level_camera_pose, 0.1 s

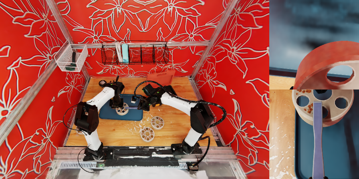R 17 734 421, -59 81 4, 9 2 100, 12. L -149 766 440, 0 100 0, 100 0 7, 41. Camera 865, -2 77 64, 100 2 0
R504683355441581504509502600012 L463691360500600500600500507041

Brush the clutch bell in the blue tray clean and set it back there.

R503685356441580506511501599000 L463691360501600500596499528020
